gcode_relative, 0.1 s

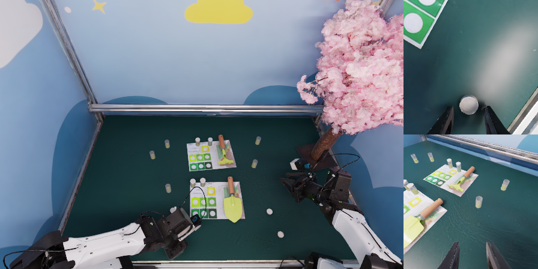R 301 -260 140, 72 52 -46, 58 -81 0, 32. L 111 130 19, 18 -28 -94, -84 -55 1, 38. Camera -129 64 895, 65 -1 -76, 0 -100 1

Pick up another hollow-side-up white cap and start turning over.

T1 G91 G1 X0.0 Y0.0 Z0.0 A0.0 B0.0 C0.0 S32.9
T2 G91 G1 X0.0 Y0.0 Z0.0 A0.0 B0.0 C0.0 S38.1
